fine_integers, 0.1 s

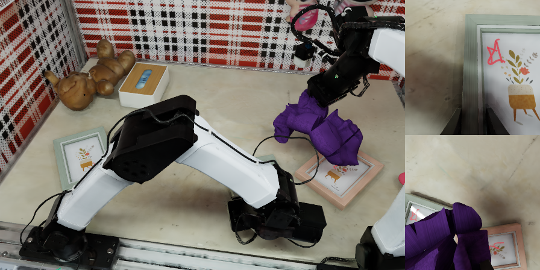R 350 -190 187, 30 30 -91, 68 -74 -2, 13. L 155 -51 23, 66 23 -72, 36 -93 3, 24. Camera -307 -22 694, 71 10 -70, 14 -99 0
35035,-18983,18704,-27146,-10500,-5918,1261,15529,-5106,2350,-27637,-5241,-11281,2420

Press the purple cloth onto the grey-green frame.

35166,-18960,18709,-27154,-10507,-5911,0,15474,-5392,2361,-27745,-4967,-11360,0
